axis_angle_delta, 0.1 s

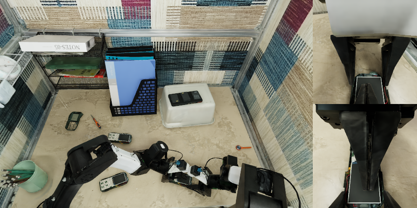R 183 -208 20, 17 80 -58, 98 -22 -1, 53. L 193 -181 32, -19 -88 -43, -98 20 0, 0. Camera -101 -67 879, 64 3 -77, 6 -100 1

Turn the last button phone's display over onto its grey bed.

right position: 0.0 0.0 0.0; gripper: 4.8
left position: -0.1 0.2 -0.4; rotation: 0.92 0.26 0.29 1.4
